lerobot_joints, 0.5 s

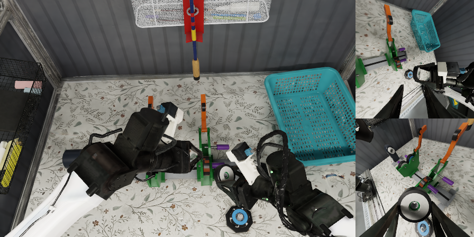R joints 29 59 42 -19 -22 1, 245 -83 208, 44 71 -55, 73 -64 -24, 57. L joints -43 84 89 -51 13 -39, 264 8 309, 35 -63 -69, -29 -78 56, 38. Camera -16 -7 924, 53 7 -85, 2 -100 -7
{"right_j1.pos": 29.2, "right_j2.pos": 59.2, "right_j3.pos": 42.2, "right_j4.pos": -18.7, "right_j5.pos": -21.8, "right_j6.pos": 0.7, "right_grip.pos": 63, "left_j1.pos": -43.1, "left_j2.pos": 83.7, "left_j3.pos": 88.6, "left_j4.pos": -50.6, "left_j5.pos": 12.7, "left_j6.pos": -38.7, "left_grip.pos": 42}

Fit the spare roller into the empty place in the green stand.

{"right_j1.pos": 28.2, "right_j2.pos": 57.4, "right_j3.pos": 44.1, "right_j4.pos": -10.0, "right_j5.pos": -29.6, "right_j6.pos": 1.4, "right_grip.pos": 58, "left_j1.pos": -44.4, "left_j2.pos": 84.9, "left_j3.pos": 90.1, "left_j4.pos": -50.5, "left_j5.pos": 18.3, "left_j6.pos": -42.6, "left_grip.pos": 43}
